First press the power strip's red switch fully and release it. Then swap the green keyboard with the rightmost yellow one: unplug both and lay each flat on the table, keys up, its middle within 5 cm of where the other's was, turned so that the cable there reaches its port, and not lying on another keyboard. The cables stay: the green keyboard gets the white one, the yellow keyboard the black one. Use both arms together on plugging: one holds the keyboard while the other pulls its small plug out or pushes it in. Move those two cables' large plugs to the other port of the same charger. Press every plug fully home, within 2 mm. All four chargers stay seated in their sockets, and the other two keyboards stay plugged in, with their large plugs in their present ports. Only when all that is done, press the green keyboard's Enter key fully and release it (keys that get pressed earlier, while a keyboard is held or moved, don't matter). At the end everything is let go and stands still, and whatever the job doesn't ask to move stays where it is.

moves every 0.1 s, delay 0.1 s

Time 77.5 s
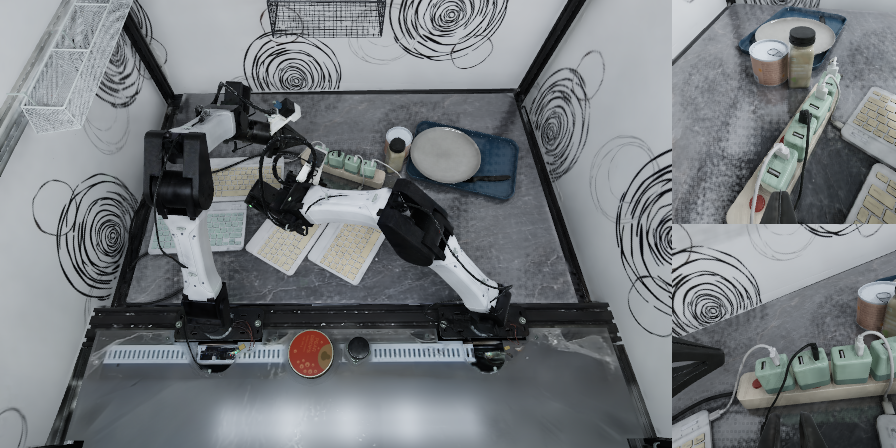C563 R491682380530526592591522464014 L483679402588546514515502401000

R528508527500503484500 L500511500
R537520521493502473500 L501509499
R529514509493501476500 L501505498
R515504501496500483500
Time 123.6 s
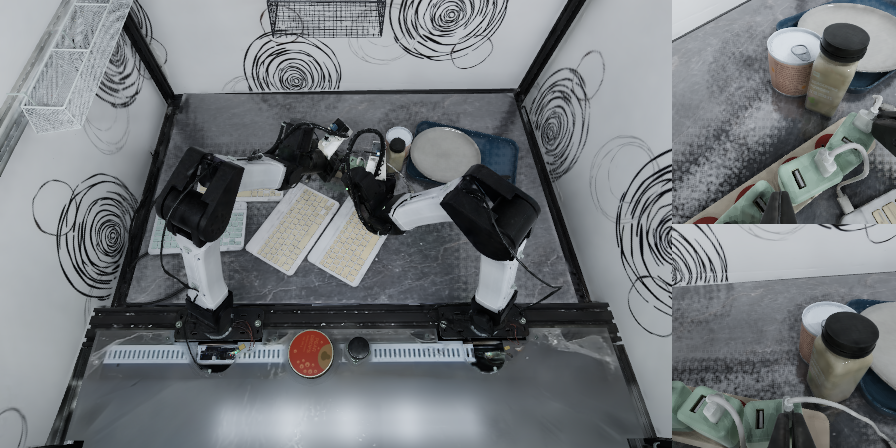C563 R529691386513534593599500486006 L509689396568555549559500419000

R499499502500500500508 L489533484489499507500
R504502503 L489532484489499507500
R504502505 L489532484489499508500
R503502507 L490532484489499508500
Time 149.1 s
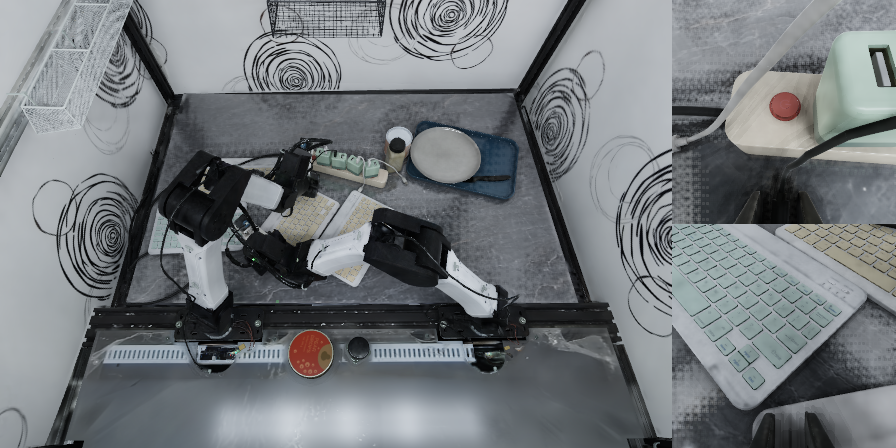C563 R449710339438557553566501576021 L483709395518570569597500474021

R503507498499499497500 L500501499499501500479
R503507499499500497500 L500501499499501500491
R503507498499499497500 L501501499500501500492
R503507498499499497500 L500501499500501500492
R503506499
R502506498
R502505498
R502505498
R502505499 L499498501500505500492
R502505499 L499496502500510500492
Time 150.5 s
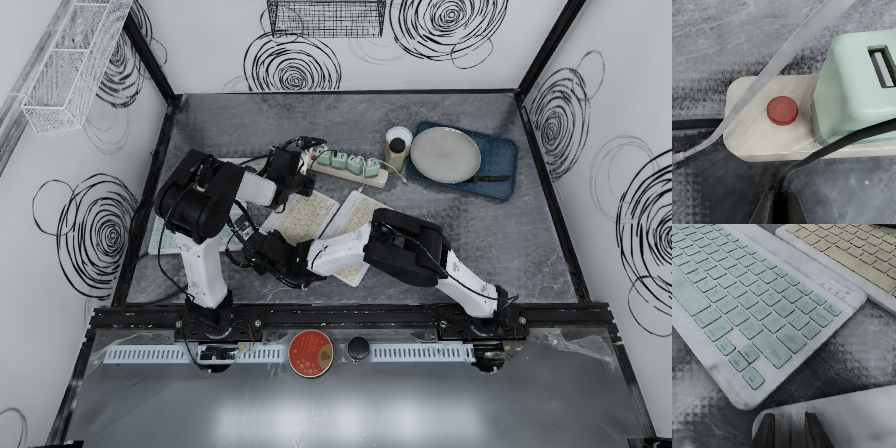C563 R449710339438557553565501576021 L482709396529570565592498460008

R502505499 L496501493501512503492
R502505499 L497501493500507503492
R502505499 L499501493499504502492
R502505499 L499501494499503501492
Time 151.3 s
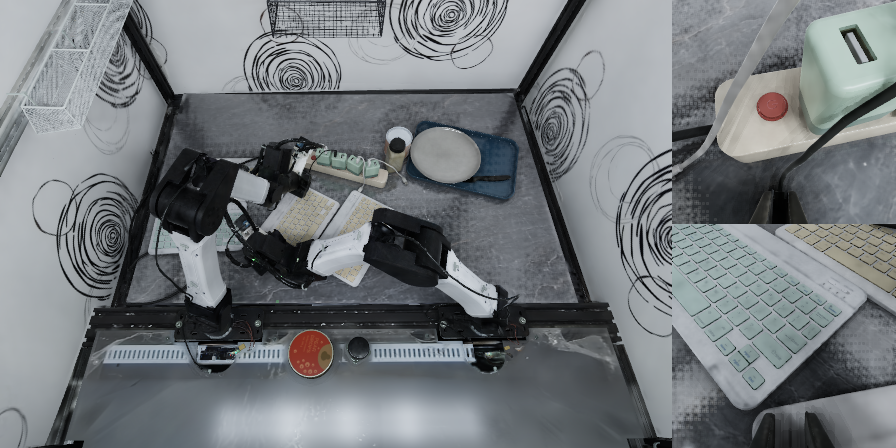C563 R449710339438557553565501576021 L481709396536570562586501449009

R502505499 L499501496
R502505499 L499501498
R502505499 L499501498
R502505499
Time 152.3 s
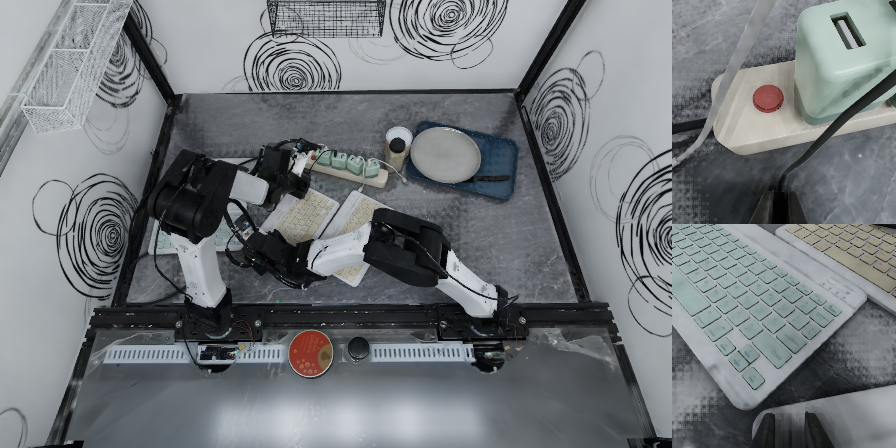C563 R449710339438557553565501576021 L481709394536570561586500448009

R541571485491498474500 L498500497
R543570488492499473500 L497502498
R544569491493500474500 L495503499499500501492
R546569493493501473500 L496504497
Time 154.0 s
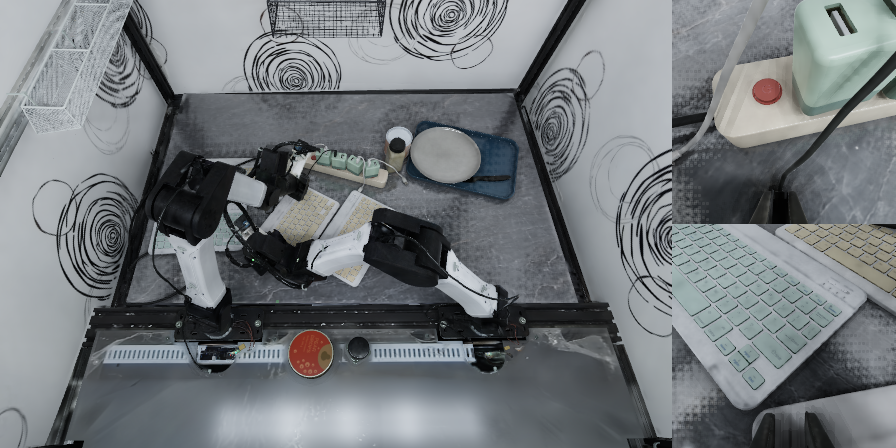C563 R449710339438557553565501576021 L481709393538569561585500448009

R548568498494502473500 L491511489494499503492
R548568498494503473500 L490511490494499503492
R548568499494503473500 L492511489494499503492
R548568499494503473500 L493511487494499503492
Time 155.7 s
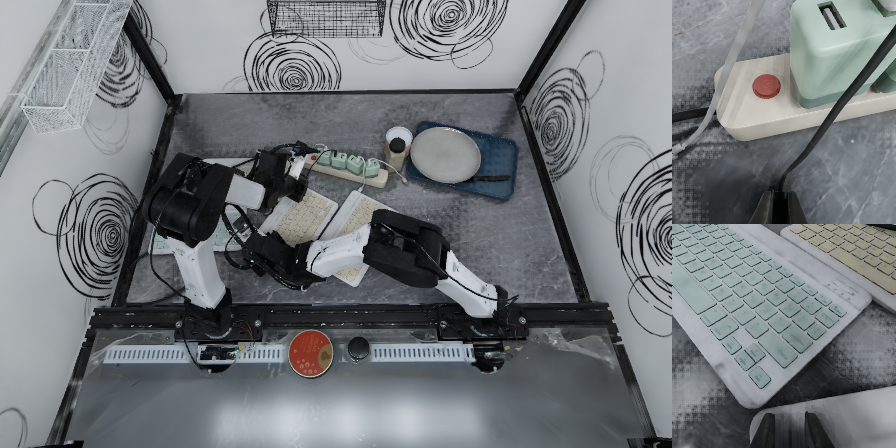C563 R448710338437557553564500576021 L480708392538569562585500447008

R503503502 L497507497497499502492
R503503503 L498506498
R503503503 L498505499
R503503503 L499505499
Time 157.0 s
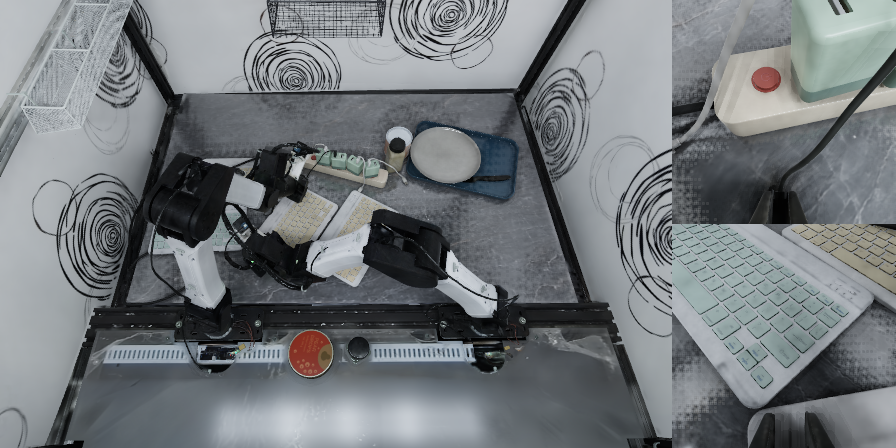C563 R448710338437557553564500577021 L480709392537570561585500448008

R503502502 L499499501500499500492
R503502502 L500495503502499500492
R503502503 L500495503
R503502502 L500496503
R503502502 L500496503
R503502502 L500496503
R503502503 L500496502
R503502503 L500496502
R503502502 L500497502
R503502502 L500497502
R503502502 L500497502
R503502502 L500497502
R503502503 L500497501
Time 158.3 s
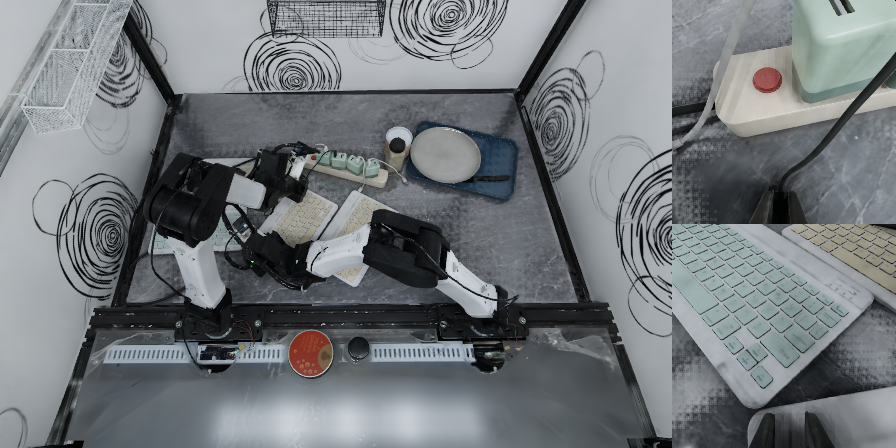C563 R448710338437557553564500577021 L480709392536570561585501448008

R503502503 L500497501
R503502502 L500497501
R503502502 L500497501
R503503503 L500498501
R503503503 L500498501
R503502502 L500498501
R503502502 L500497502
R503502502 L500496502
R503502502 L500496502
R503502503 L500496502
R503502503 L500496502
R503502502 L500496502
R503502502 L500496502
R503502503 L500496502
R503502503 L500496502
R503502502 L500496502
R503502502 L501496502
R503502502 L501496502
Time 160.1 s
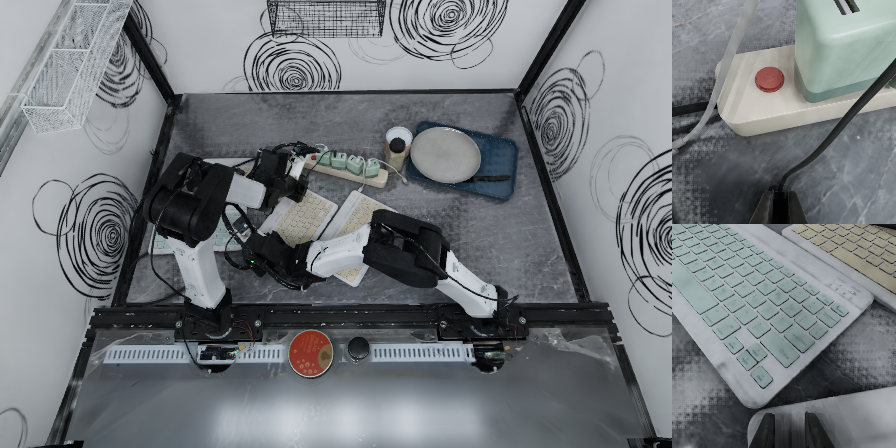C563 R448710338437557553564500577021 L479709392536571561586501448008

R503502502 L501496502
R503502503 L501496502
R503502503 L502497502
R503502502 L502497502
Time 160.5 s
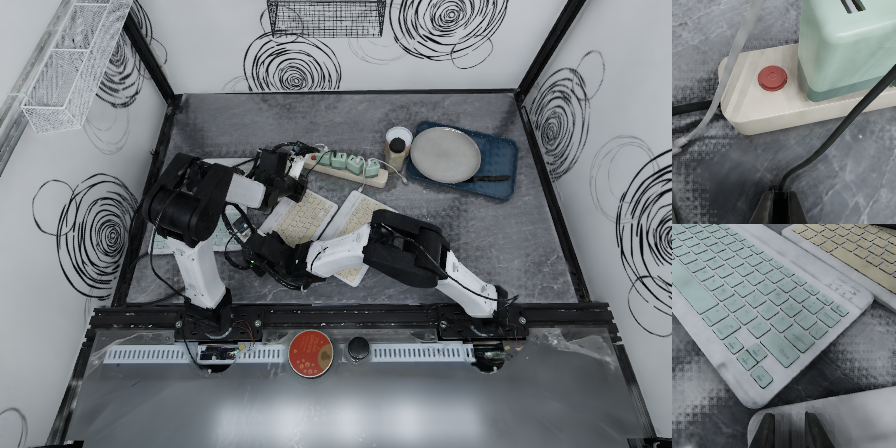C563 R448710338437557553564500576021 L479709392536571561586501449008

R503502502 L502497502
R511515502498501495500 L500499499500500500492
R519527502497502490500 L498501498499500501492
R527539502496502485500 L497502497
R535550502495503481500 L496502497
R534549502495503481500 L497503495
R534549502495502481500 L497503494498500501492
R534549502495502481500 L497503493
R534549502495502481500 L497503492
R534549502495502481500 L497504492
R534549502495502481500 L495505492
R534549502495502481500 L496507492
R534549501495502481500 L496507492
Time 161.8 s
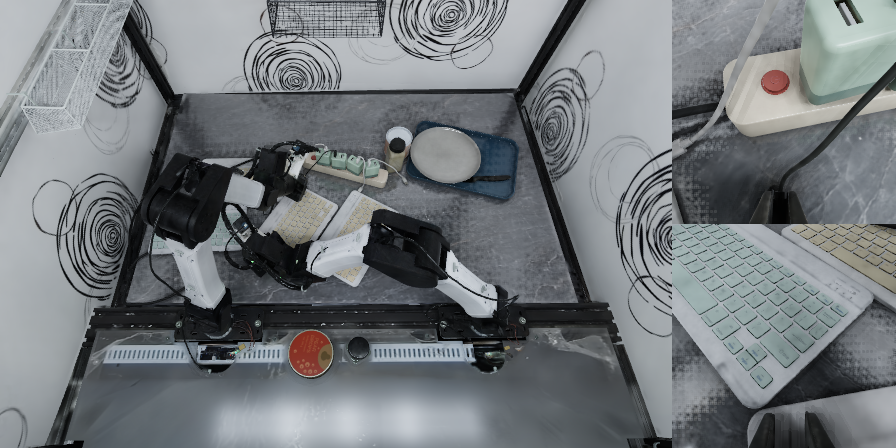C563 R448710338437557553565500576021 L479708392535571561586501449008

R534549502495502481500 L497507491
R534549502495502481500 L497507491
R534549502495502481500 L497507491
R534549502495502481500 L497507491
R534549502495502481500 L497508491497500501492
R534549502495502481500 L497509491497500501492
R534549502495502481500 L498509492496500501492
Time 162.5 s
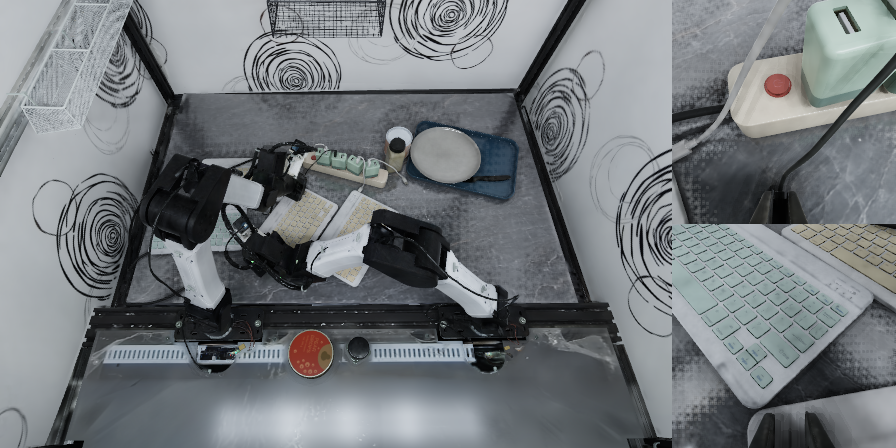C563 R448710338437557553565500576021 L479707392536569563586502449008

R534549502495502481500 L498509492496500501492
R534549501495502481500 L498509492496500502492
R534549502495502481500 L498509492496500502492
R534549502495502481500 L498509493496500502492
R534549502495502481500 L498509493496500502492
R534549502495502481500 L498509492496500502492
R500500500500500500500 L500500500500500500492
hold
R501502500
R501502501
R503506500499500498500 L503501501
R505509499499501497500 L506501502498501499492
R507512498498501496500 L506502502
R509515498498501495500 L506503502
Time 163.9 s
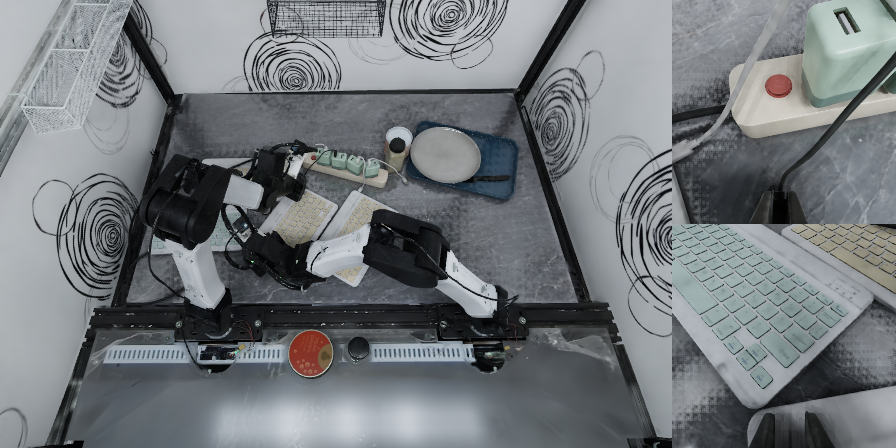C563 R448710338437557553565500576021 L478707392536569563586502449008

R508515498498501495500 L505504502
R508515498498501495500 L504505501
R508515498498501495500 L504505501
R508515498498501495500 L504506501
R508515498498501495500 L504506501
R508515498498501495500 L504506501
R508515498498501495500 L504506501
R508515498498501495500 L504505501
R508515498498501495500 L504505501
R508515498498501495500 L504504501
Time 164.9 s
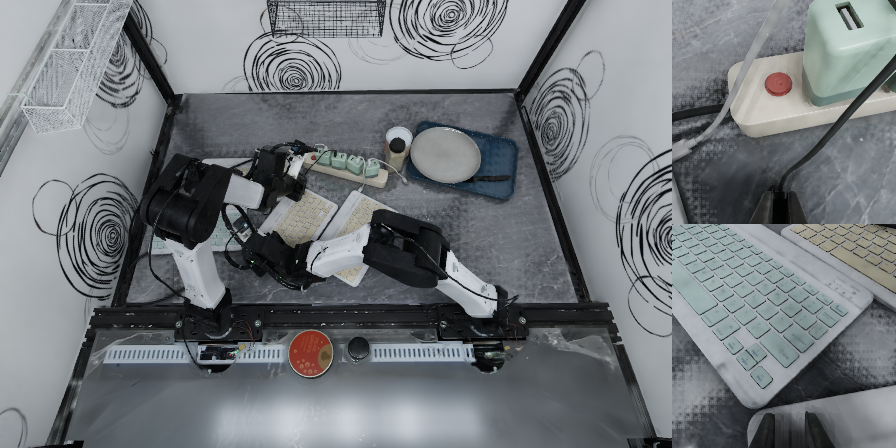C563 R448710338437557553565501576021 L479708392536570562586502449008

R509515498498501495500 L504501501
R508515498498501495500 L503499501
R508515498498501495500 L502498502
R508515498498501495500 L501498502
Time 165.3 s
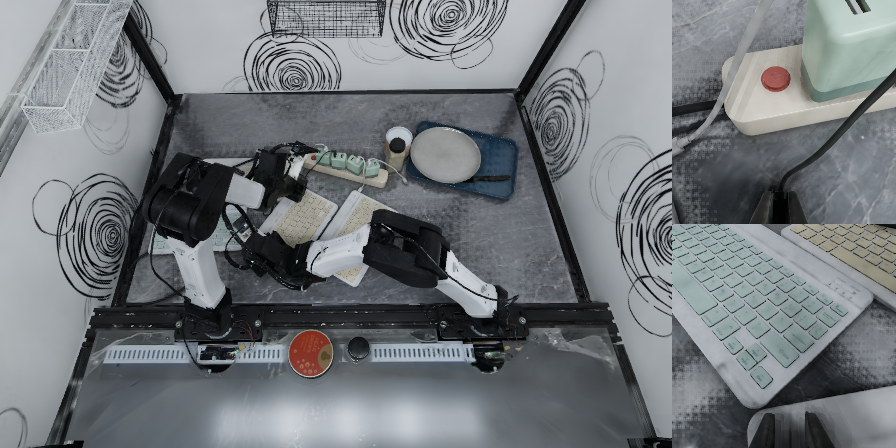C563 R448710338437557553565501576021 L479709392536570561586501449008

R509515498498501494500 L501498502
R508515498498501495500 L501498502
R508515498498501495500 L501498502
R508515498498501495500 L501498502
R508515498498501495500 L501498502
R508515498498501495500 L501499502
R508515498498501495500 L501498502
R508515498498501495500 L501498501
R508515498498501494500 L502498500
R508515498498501495500 L502498499
R508515498498501495500 L502498498500501500492
R508515498498501495500 L502498498
R508515498498501495500 L501498498
R508515498498501495500 L501498498
R508515498498501495500 L501498498
R508515498498501495500 L501498498
R508515498498501495500 L501498499
R508515498498501495500 L501499498
R508515498498501495500 L501499498
R508515498498501495500 L501499499
R508515498498501495500 L501499499
R508515498498501495500
R508515498498501495500
R508515498498501495500
R508515498498501495500 L501499498
R508515498498501495500 L501498498
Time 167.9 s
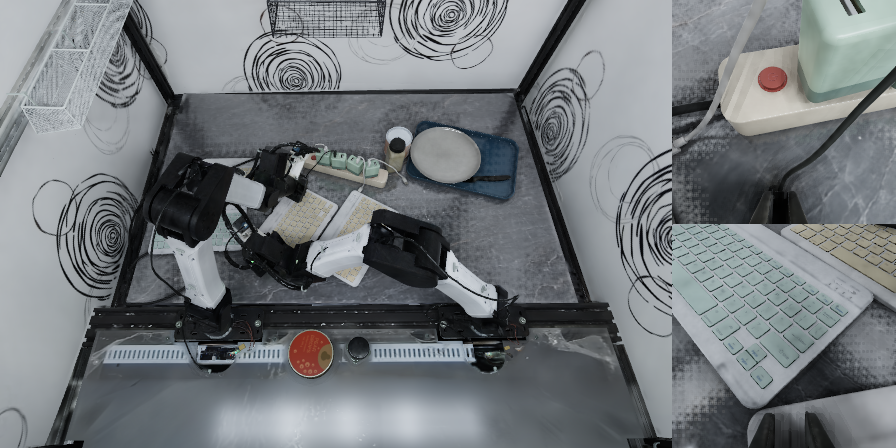C563 R448710338437557553565501576021 L479709392536571561586500449008

R508515498498501495500 L500499498
R508515498498501495500 L500499498
R508515498498501495500 L498499499
R508515498498501495500 L497498499
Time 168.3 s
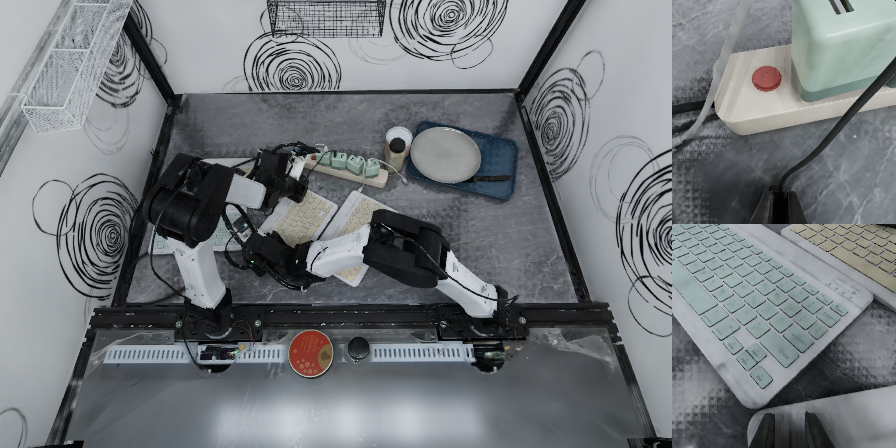C563 R448710338437557553565501576021 L480709391536571561586500448008

R508515498498501494500 L497498498
R508515498498501495500 L498498497
R508515498498501495500 L497499497
R508515498499501495500 L496500497
R508515498499500495500 L496501497
R508515498498501495500 L496502497
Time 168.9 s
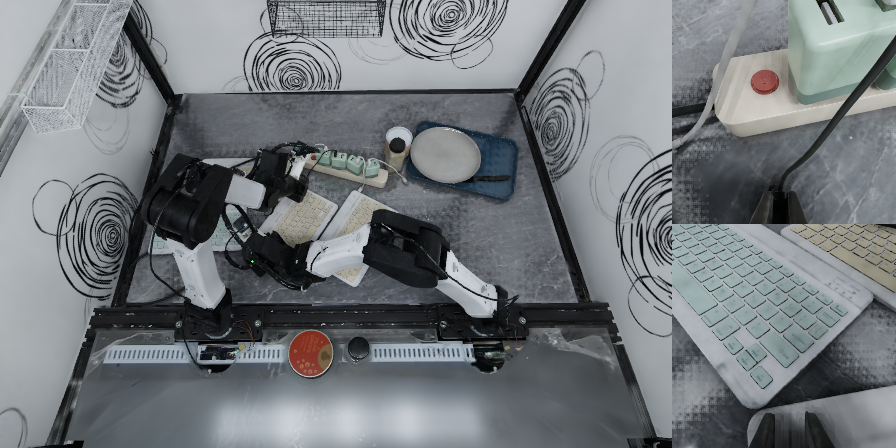C563 R448710338437557553565501576021 L480708391537570561585500448008

R508515498498501495500 L496502497
R508515498499500495500 L496502497
R508515498498500495500 L496503497
R508515498498501495500 L497504497
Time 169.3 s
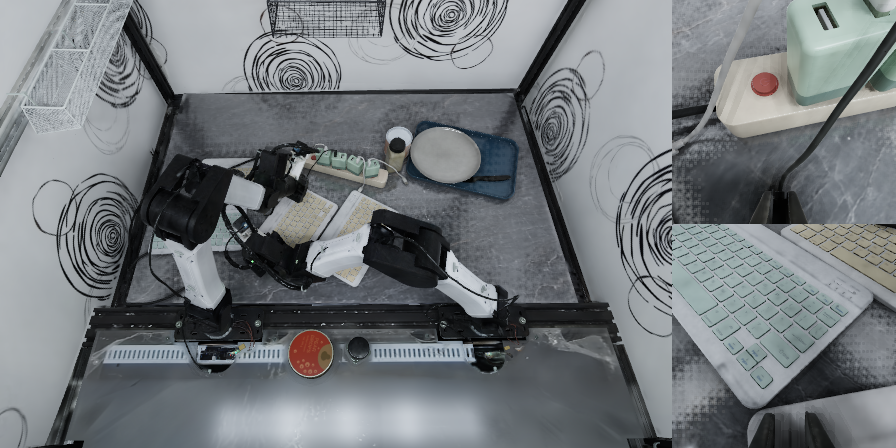C563 R448710338437557553565501576021 L480707391537569562585500448008

R509515498498501494500 L498504497
R509515498499501494500 L498504497
R509515499499501494500 L498504498
R509515499499501495500 L498503498
R509515499499501494500 L498503498
R509515499498501494500 L498503498
R509515499499501494500 L498503499
R509515499499501494500 L498503499
R509515499499501495500 L499503499
R509515499499501495500 L499503499
R509515499499501495500 L498502499
R509515499499501495500 L498502499
R509515499498501495500 L499502499
R509515499499501495500 L499502499
R509515499499501495500 L499502499
R509515499499501494500 L499502499
R509515499499501494500
R509515499499501495500
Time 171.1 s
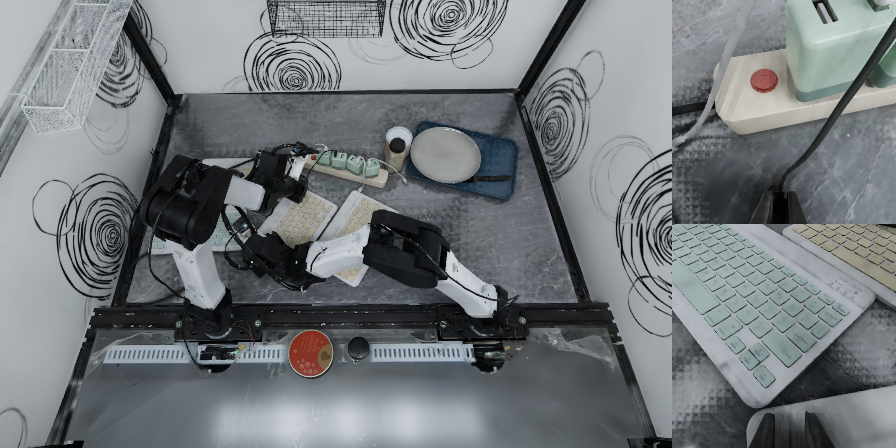C563 R448710338437557553565501576021 L480708391537570561585500448008

R509515500499501494500
R509515500499501494500
R509515500498501495500
R509515500499501495500 L499501502499500500492
R509515500499501494500 L499501504498500501492
R509515500499501494500 L499503504
R509515500499501494500 L499504504
R509515500498501494500 L499505503
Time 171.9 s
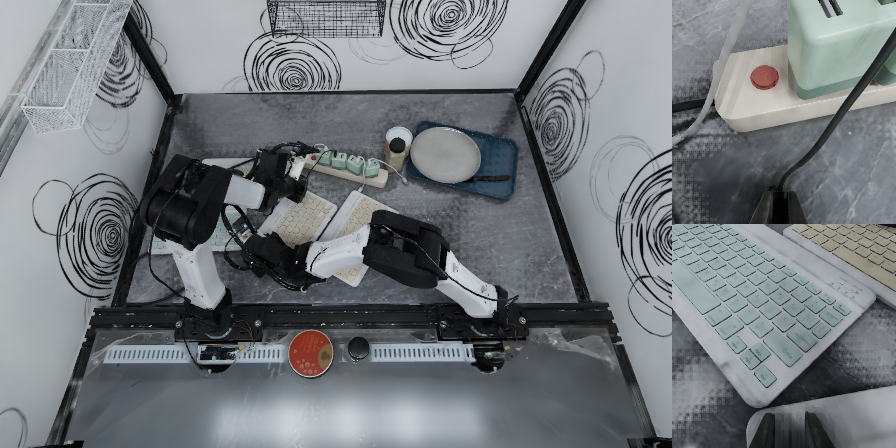C563 R448710338437557553565501576021 L480708391537571560585500448008

R509515500498501495500 L499506502499500501492
R509515500499501494500 L499506502
R509515500499501494500 L499506502
R509515500499501494500 L499506502
R509515500499501495500 L499506502
R509515500499501495500 L499505501
R509515500499501494500 L500502501
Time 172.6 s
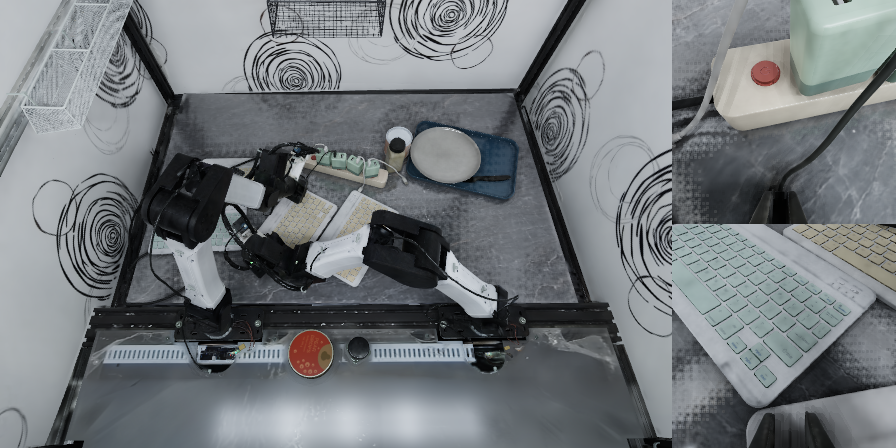C563 R448710338437557553565501576021 L479709391536572560585500448008

R509515500499501494500 L500502501
R509515500499501495500 L500502501
R509515500499501494500 L500502501
R509515500498501494500 L500502501
R509515500499501494500 L500502501
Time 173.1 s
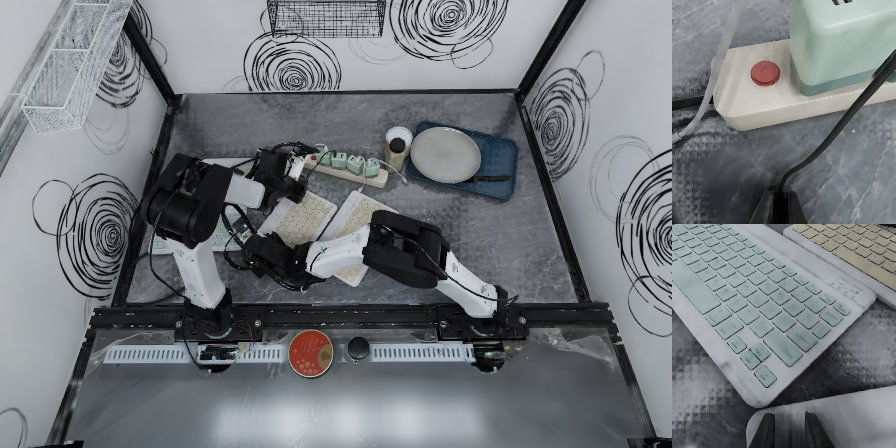C563 R448710338437557553565501576021 L479709391537572559585500447008

R509515500499501494500 L500502501
R509515500499501495500
R509515500499501495500
R509515500499501494500
R516524502498502491500 L499503498499500500492
R523533503498502487500 L497505496498500501492
R523533503498502487500 L496507494497500501492
R522532503498502487500 L495509493496500502492
R522532502497502487500 L494509493496499502492
R522532502497502487500 L494509493496499502492
R522532503498502487500 L494509493496499502492
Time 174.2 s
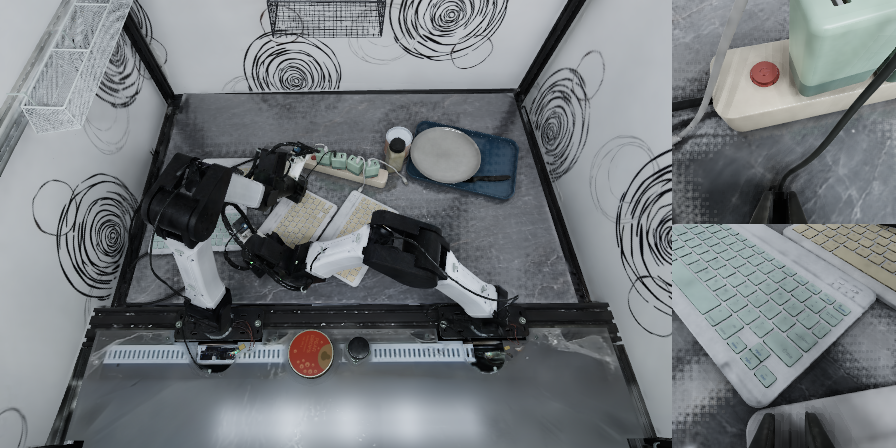C563 R448710338437557553565501576021 L479709391537572559585500447008

R522532502498502487500 L493509493496499502492
R522532502498502487500 L493509493496499502492
R522532503498502487500 L492509493496499502492
R522532503498502487500 L492509493496499502492
R522532503498502487500 L492509494496498502492
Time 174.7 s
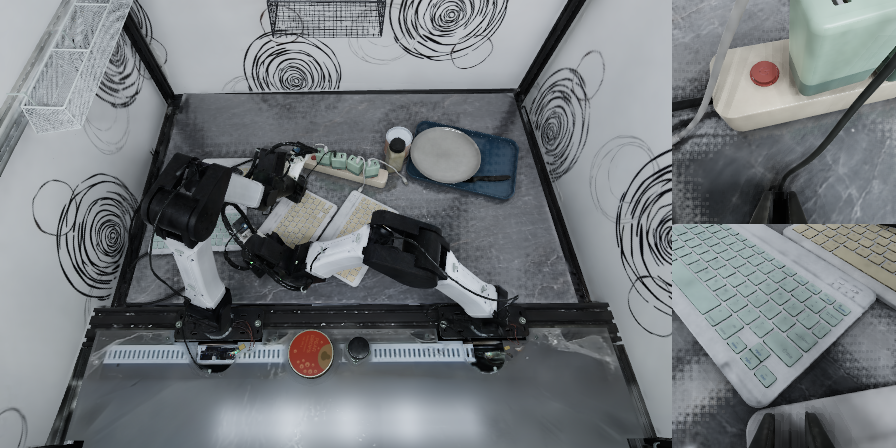C563 R448710338437557553565501576021 L479709391538572559584499446008

R522532502497502487500 L492509494496498502492
R522532502497502487500 L492508494496498502492
R517523503498502491500 L492509493496498502492
R511514503499502494500 L493509493496498503492
R511515503499502494500 L493509493497498503492
R511515503499502494500 L493508493497498503492
R511515503499502494500 L493508493497498502492
R511515503499502494500 L493508493497498503492
R511515503499502494500 L494508493497498503492
R511515503499502494500 L493508493497498502492
R511515503499502494500 L493508493497498502492
R511515503499502494500 L494508493497498503492
R511515503499502494500 L494508493497498503492
R511515503499502494500 L493509493497498502492
R511515503499502494500 L493508493497498502492
R511515503499502494500 L494508493497498503492
R511515503499502494500 L493508493497498503492
R517524503498502491500 L494509493498499501492
R523533503498502487500 L495509493499500499492
R523533503498502487500 L495509493
R522532502498502487500 L495509492
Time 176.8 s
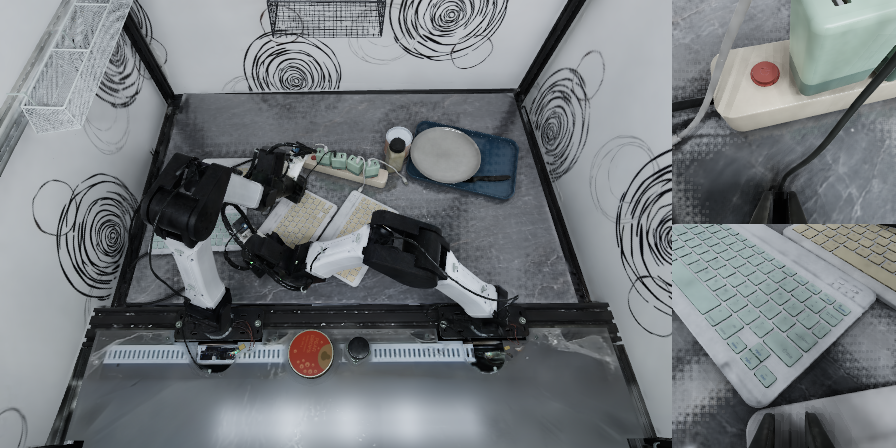C563 R448710338437557553565501576021 L479709391539570559584498446008

R522532502497502487500 L494509492
R523533502497502487500 L494509493497499502492
R522532502498502487500 L493509493497499502492
R522532503498502487500 L493509493497499502492
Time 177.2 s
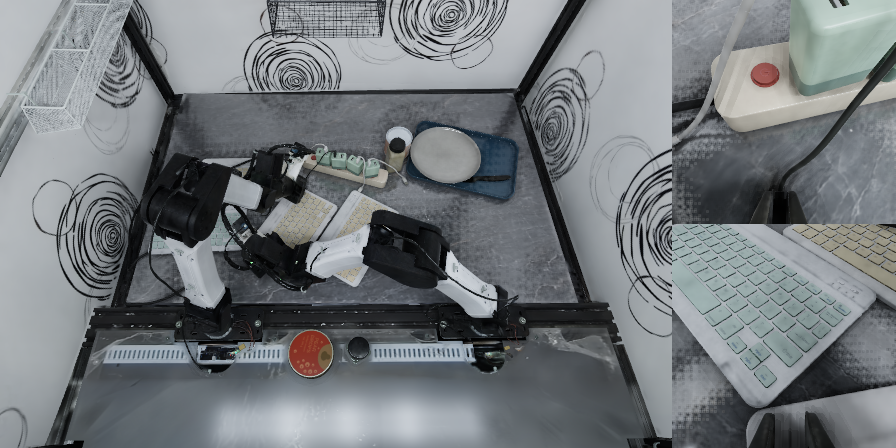C563 R448710338437557553565501576021 L479709391541570559584498445008

R523532503498502487500 L493509493497499502492
R522532502498502487500 L492509493497499502492
R522532502497502487500 L492509493497499502492
R522532503497502487500 L492509493497499502492
R517523503498502491500 L492509493497499502492
R511514503499502494500 L493509492497498503492
R511515503499502494500 L493510492497498503492
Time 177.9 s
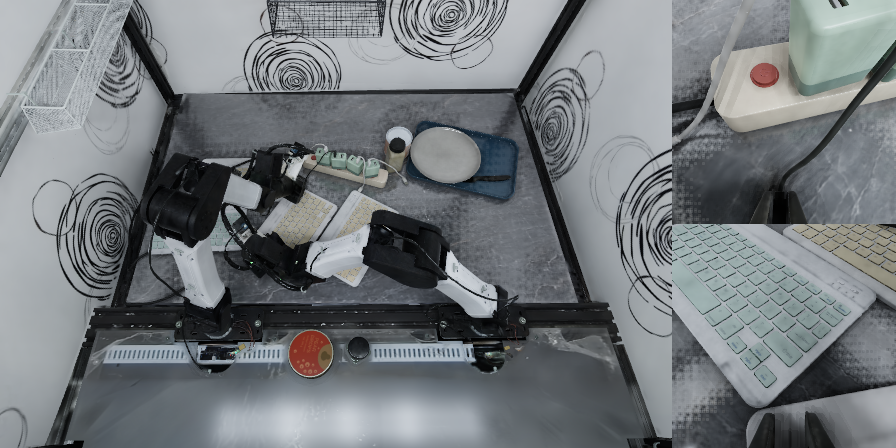C563 R448710338437557553565501576021 L479709391541569559583497445008

R511515503499502494500 L493509492497498503492
R511515503499502494500 L493509492497498503492
R511515503499502494500 L493509492497498503492
R511515503499502494500 L493509492497498503492
R511515503499502494500 L493510492497498503492
R511515503499502494500 L493509492497498503492
R511515503499502494500 L493510492497498503492
R511515503499502494500 L493509492497498503492
R511515503499502494500 L493509492497498503492
R511515503499502494500 L493510492497498503492
R511515503499502494500 L493510492497498503492
R511515503499502494500 L493510492497498503492
R511515503499502494500 L497502499500497502492
R511515503499502494500 L502494505502495502492
R511515503499502494500 L502494505502495502492
R511515503499502494500 L501495504502496502492
R511515503499502494500 L501496503502497501492
R511515503499502494500 L501497502502497500492
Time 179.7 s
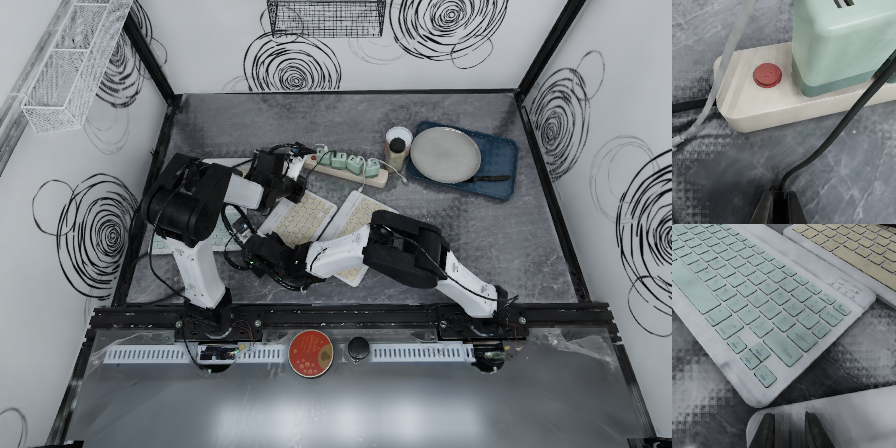C563 R448710338437557553565501576021 L479709391539570560584499446008

R511515503499502494500 L501497502502497500492
R511515503499502494500 L501497502502497500492
R511515503499502494500 L501497502502497501492
R511515503499502494500 L501497502502497501492
R511515503499502494500 L501497502502498501492
R511515503499502494500 L501497502502498500492
R511515503499502494500 L501497502502498500492
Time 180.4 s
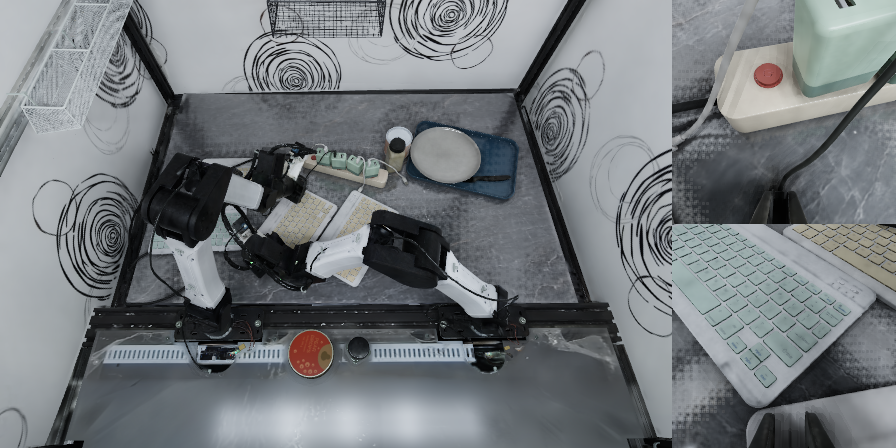C563 R448710338437557553565501576021 L479709391539570560585499447008

R511515503499502494500 L501497502502498500492
R511515503499502494500 L501497502502498500492
R511515503499502494500 L501497502502498500492
R511515503499502494500 L501497502502498500492
R511515503499502494500 L501497502502498500492
R511515503499502494500 L501497502502498500492
R517524503498502491500 L500501499500499500492
R523533503497502487500 L498504496498500501492
R523533503498502487500 L498505494
R523532503498502487500 L497507493497500501492
R523532503498502487500 L497507493497500501492
R523532503497502487500 L497507492497500501492
R523532503497502487500 L496507492497500501492
R522532502498502487500 L496507491497500501492
R517523503498502491500 L496507490497500501492
R511514503499502494500 L496507490497500501492
R511515503499502494500 L496507490497500501492
R511515503499502494500 L496507490497500501492
R511515503499502494500 L496507490497500502492
